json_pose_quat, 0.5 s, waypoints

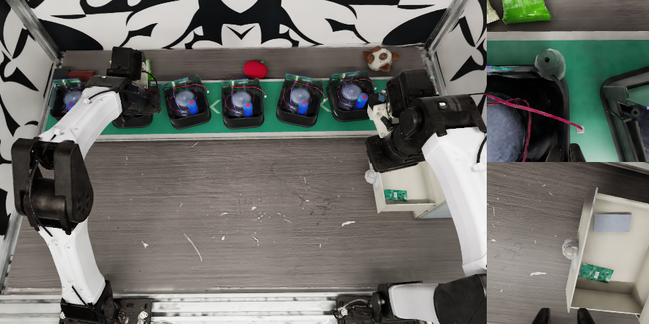R 284 -292 201, 17 -4 -98, 19 -98 7, 17. L 517 247 75, 45 0 -89, -1 -100 0, 3. Camera -17 -20 881, 41 2 -91, -1 -100 -2
{"right": {"position": [0.284, -0.292, 0.201], "rotation": [0.028, 0.991, 0.097, 0.082], "gripper": 0.017}, "left": {"position": [0.517, 0.247, 0.075], "rotation": [0.001, 0.972, -0.003, 0.234], "gripper": 0.003}}

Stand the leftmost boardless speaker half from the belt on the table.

{"right": {"position": [0.284, -0.293, 0.201], "rotation": [0.028, 0.992, 0.097, 0.082]}, "left": {"position": [0.518, 0.248, 0.078], "rotation": [-0.001, 0.971, -0.003, 0.237], "gripper": 0.017}}
